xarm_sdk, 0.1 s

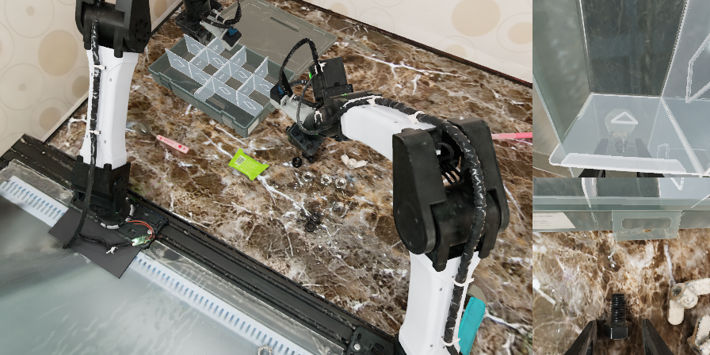R 342 61 18, 20 46 -87, 97 -21 12, 39. L 471 395 37, 7 7 -99, -99 12 -6, 23. Camera -93 -93 696, 40 22 -89, 48 -88 0
right.set_servo_cartesian([342.1, 61.0, 18.4, 172.3, -29.0, 81.8])
right.set_gripper_position(366)
left.set_servo_cartesian([471.5, 395.5, 36.6, -176.3, 4.6, -96.7])
left.set_gripper_position(210)

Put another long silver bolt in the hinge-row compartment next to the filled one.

right.set_servo_cartesian([342.5, 58.7, 53.2, 172.8, -28.8, 80.1])
left.set_servo_cartesian([471.8, 395.2, 64.9, -176.4, 4.5, -96.7])
left.set_gripper_position(205)
